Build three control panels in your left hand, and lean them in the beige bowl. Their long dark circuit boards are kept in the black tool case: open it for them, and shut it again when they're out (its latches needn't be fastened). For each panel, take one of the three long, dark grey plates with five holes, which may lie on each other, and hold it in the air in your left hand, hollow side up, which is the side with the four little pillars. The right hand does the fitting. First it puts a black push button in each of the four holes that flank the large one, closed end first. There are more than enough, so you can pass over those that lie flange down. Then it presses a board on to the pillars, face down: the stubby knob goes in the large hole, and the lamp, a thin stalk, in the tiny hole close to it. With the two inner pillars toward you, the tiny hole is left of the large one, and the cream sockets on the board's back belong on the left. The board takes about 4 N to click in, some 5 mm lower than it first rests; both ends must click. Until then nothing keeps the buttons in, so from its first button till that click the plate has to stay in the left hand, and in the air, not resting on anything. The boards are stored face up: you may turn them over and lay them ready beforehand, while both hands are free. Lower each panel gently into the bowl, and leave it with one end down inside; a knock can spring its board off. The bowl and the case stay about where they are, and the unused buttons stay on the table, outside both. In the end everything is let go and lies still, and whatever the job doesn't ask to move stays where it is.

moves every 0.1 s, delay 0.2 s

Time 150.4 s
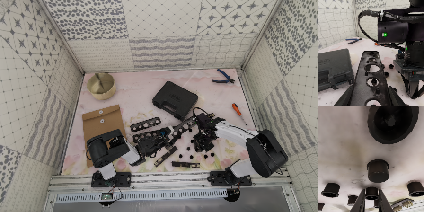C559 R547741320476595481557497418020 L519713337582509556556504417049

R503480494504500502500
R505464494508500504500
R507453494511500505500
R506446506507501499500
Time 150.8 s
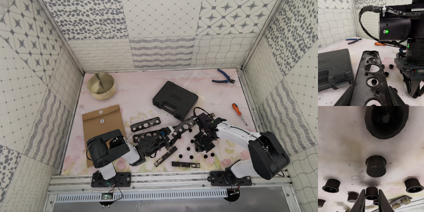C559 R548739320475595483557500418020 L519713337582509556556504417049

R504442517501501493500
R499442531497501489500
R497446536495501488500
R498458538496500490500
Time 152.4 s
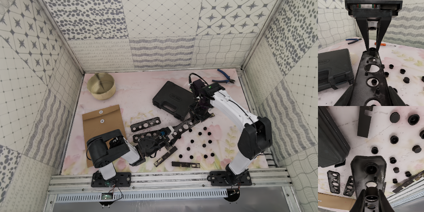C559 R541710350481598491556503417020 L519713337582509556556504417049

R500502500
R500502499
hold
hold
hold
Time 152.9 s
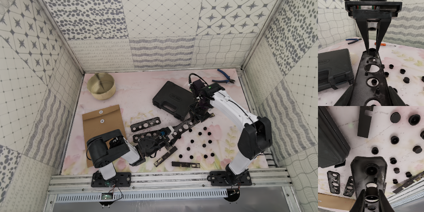C559 R541711350481598491556503417020 L519713337582509556556504417049

hold
hold
R497502499498500501500
R494506498496500502500
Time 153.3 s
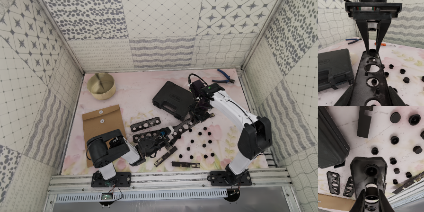C559 R541711350481598491556503417020 L519713337582509556556504417049

R494508497495500502500
R494509497495500502500
R495506497496500502500
R496504498497500502500
R496503498497500502500
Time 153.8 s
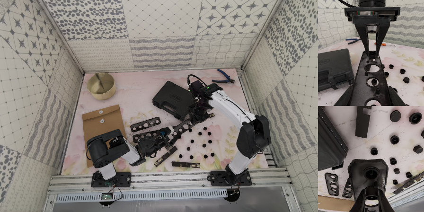C559 R540713350482598488556500417020 L519713337582509556556504417049

R496503498497500502500
R496503498497500502500
R496502498
R496501497497500502500
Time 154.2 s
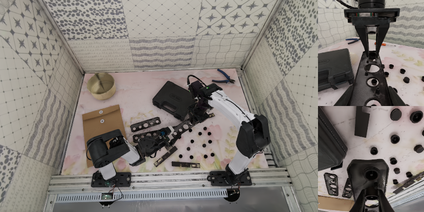C559 R540714350481597487556500417020 L519713337582509556556504417049

R495500497497500503500
R495500497497500503500
R495499497498500503500 L500498501
R497499498 L500498500
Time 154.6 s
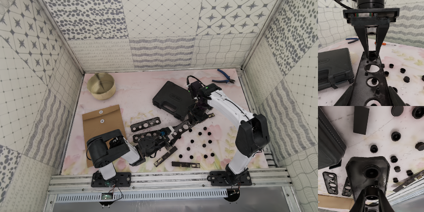C559 R539714349479596484556499417020 L519713337582509556556504417049

R498499498 L500498500
R499499499
R499499499499500500500 L500498501
L500498501
hold
L501498500
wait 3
L500498500
L500498500
hold
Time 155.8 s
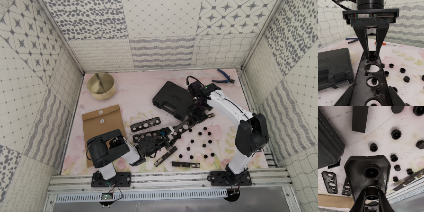C559 R538715349479596483556498417020 L519713337582510556556504417049

hold
hold
hold
hold
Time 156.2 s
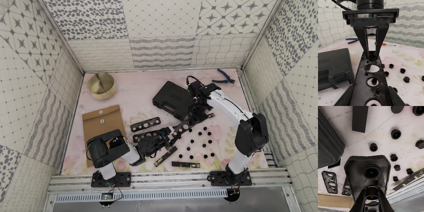C559 R538715349479596483556498417020 L519713337582509556556504417049

R500501500
R502502501501500499500
R502503501
R502504502
R502504502
R502504501
R502504502
R502504502
R502504501
R502504501
R502504501
R502502501
R502502501
R502501501
hold
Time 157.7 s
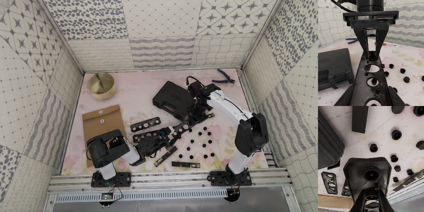C559 R538715349479596484556498417020 L519713337582509556556504417049

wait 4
R502500501500500499514
R502500501500500499508
hold
L502499498
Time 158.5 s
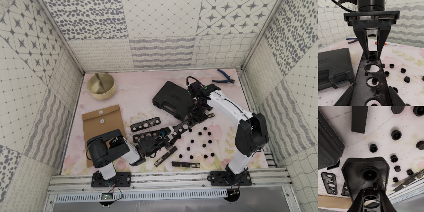C559 R539715349479596483556498417027 L519713337582510557556504418049

L501499499
L501498499
L501499499
L501499499
L501499499
R502484498505499501500 L501499499
R503469495509499504500
R508463498509499503500
R513461500508499501500
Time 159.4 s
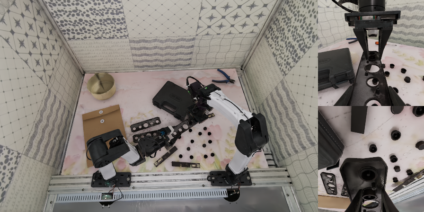C559 R539714349479597485556499417028 L519712337582508556556504417049

R528476494507499494500 L499509501498500503490
R544492486507500487500 L499513501497500504490
R551511478510501485500 L499513501497500505490
R550525477514501485500 L498513502498499505490
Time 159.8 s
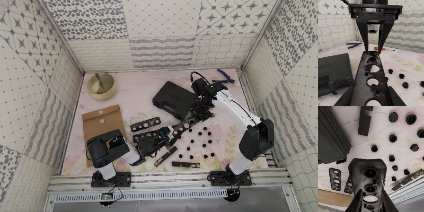C559 R545708349484598493556504418028 L519709337583504555555504417049

R542538481517501488508 L498512501498499504490
R534545489520501491508 L499508501498499503490
R525547493518501494500 L499507501
R518546495516500497500 L499506501
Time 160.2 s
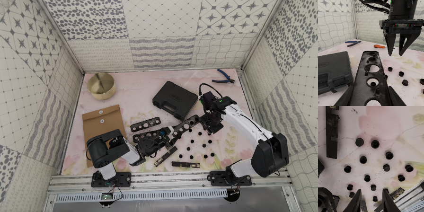C559 R562720336501600500556500417035 L519711337583506555555504417049

R510534497510500499500 L499503501
R504525497504500501500
R498510503504500502500
R497504504503500502500
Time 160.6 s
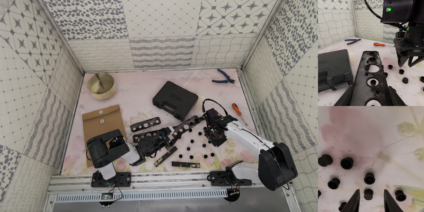C559 R568735331507600505557501418035 L519712337583508555555504417049

R498501503503500502500
R498500502
hold
hold
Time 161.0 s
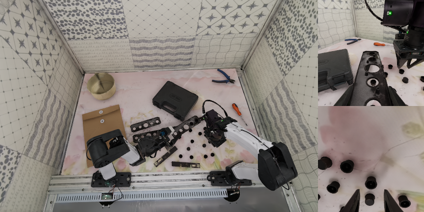C559 R568735332506600507557503418035 L519713337583509555555504417049

hold
hold
hold
hold
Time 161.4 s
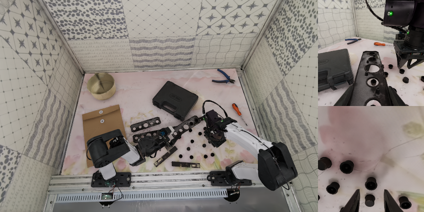C559 R568736332506600508557503418035 L519713337583509555555504417049

hold
hold
R499505501497500500500
R500509502496500499500
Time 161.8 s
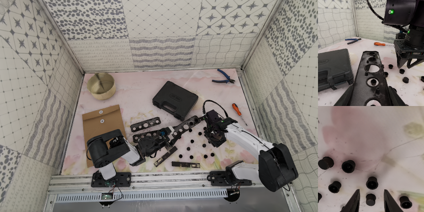C559 R567735332505599509557505418035 L519713337583509555555504417049

R500509502496500499500
R499506502
R498507503497499499500
R498512503495499499500
R499511502495499499500
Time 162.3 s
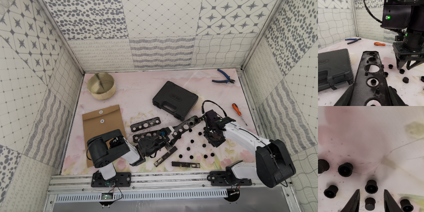C559 R568738332506600506556502417035 L519713337583509555555504417049

R499506502
R498501503
R499501502
R499501502
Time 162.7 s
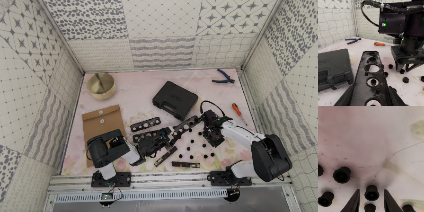C559 R567740332508600503557498418035 L519713337583509555555504417049

hold
R499501501
R499501501
R499500501500500500495
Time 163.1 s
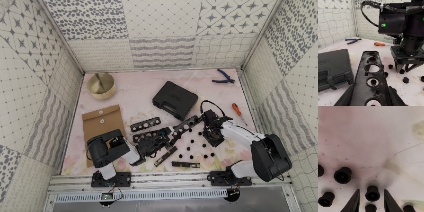C559 R567741332507600503557498418035 L519713337583509555555504417049

R499499502500500500495
R499499502500501500492
R499499502500501500492
R500499501500500500492
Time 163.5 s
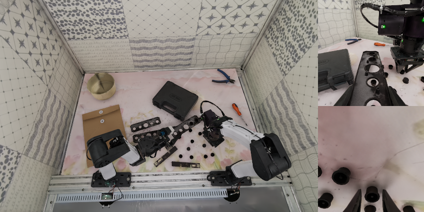C559 R567741332507600502557497418029 L519712337583508555555504417049

R500500500500500500492
R500500499500500500492
R500500500500500500492
R500500500500500500495
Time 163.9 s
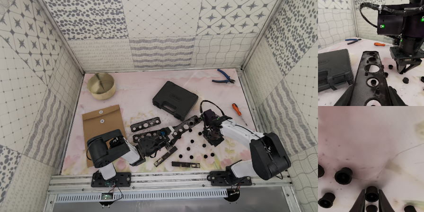C559 R567741333507600502557498418020 L519712337583508555555504417049

R500500499500500500495
R500500500500500500506
hold
R501490496503501501500
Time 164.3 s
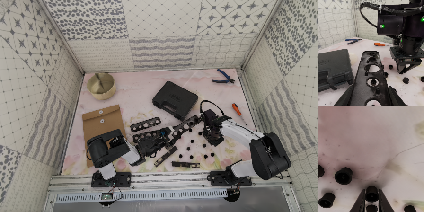C559 R567741333507600502557498418020 L519712337583508555555504417049

R503480492505501502500
R499464489508502506500
R496455486508503509500
R478452486498503512500
R461451489488502513500
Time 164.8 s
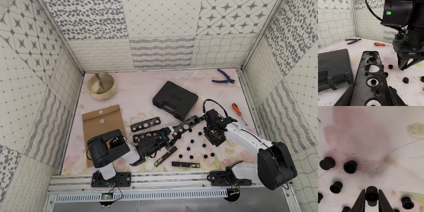C559 R567734332503599510556507418020 L519713337583509555555504417049

R448454493481501513500
R445457493477501513500
R446459494478501512500
R445459496479501511500
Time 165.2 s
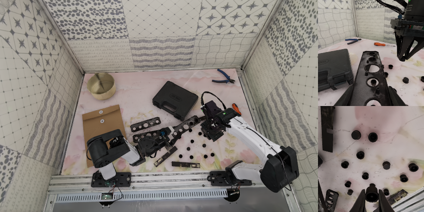C559 R554717334489599505556510417020 L519713337583509555555504417049

R448469498484502508500
R451479499489502506500
R455491497493502503500
R455497498496501502500
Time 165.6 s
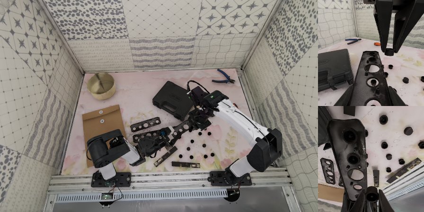C559 R536705338478597491556505417020 L519713337583509555555504417049

R469507500498500502500
R482515502499500501500
R497516502
R503518500497501499500
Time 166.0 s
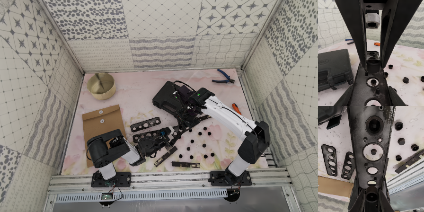C559 R523704338475596488557504418020 L519713337583509555555504417049

R504514499497501498500
R502509499
R501507498
R501507498
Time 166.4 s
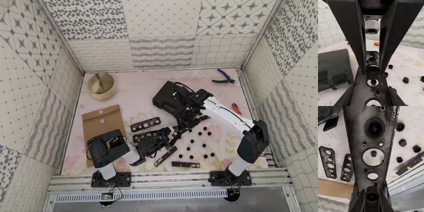C559 R523707338476596487557503418020 L519713337583509555555504417049

R501507498
R501507498
R501507498
R500505499
R500502499
hold
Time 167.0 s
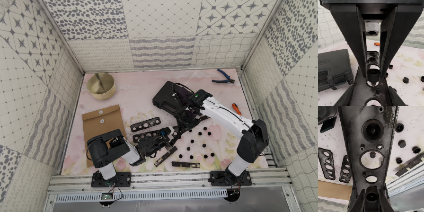C559 R523708338477596486557502418020 L519713337583509555555504417049

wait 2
R500503500499500499500
R500507501
R501508501498500498500
R501509501498500497500
R501505502
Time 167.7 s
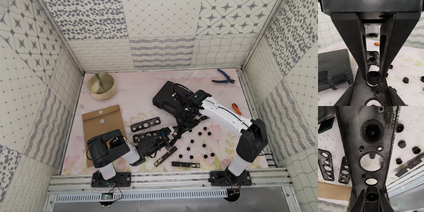C559 R523710338477596485557500418020 L519713337583509555555504417049

R501503502
hold
L500498500
R501501502 L501498500
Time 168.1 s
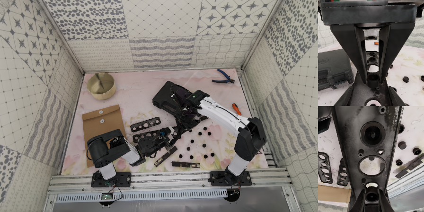C559 R523711338478596483557498418020 L519713337583509555555504417049

R501501502 L500498500
R502501503501500498500 L500498501
R504501504502500497500 L500498501
R505501505503500497500 L501497500
R506501505503500496500 L501497500
R505500504503500497500 L501497500
R504500503502500497500 L500497501
R502500502 L501497500
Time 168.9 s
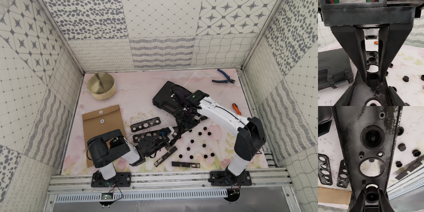C559 R524712339480597484557498418020 L519713337583510555555504417049

R501500501501500499500 L501497500
L501498500
hold
hold
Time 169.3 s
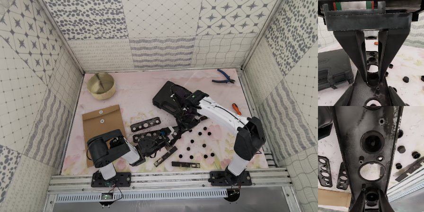C559 R524712339481597485557498418020 L519713337583509556555504417049

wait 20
R500499500500500500514
R500498500500500500508
hold
R499498499
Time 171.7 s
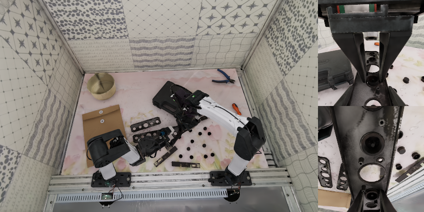C559 R525712339482597486556498417027 L519713337583508556556504417049

R498498499
R498498499
R498499498
R499500498
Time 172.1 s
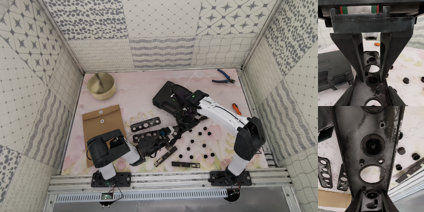C559 R525712340482597486556498417028 L519712337583508556556504417049

R499501498
R502486496503500504500
R504470493507499507500
R507464494506499507500
R510467496503498504500
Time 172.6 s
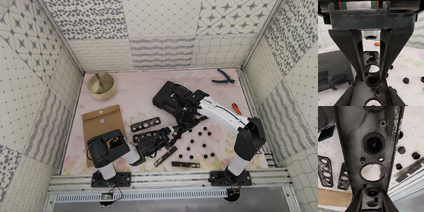C559 R525709339480597489556502417028 L519712337583508556556504417049

R522486487498497500500
R536502475494497498500
R546518463494497498500
R549526458496496500500
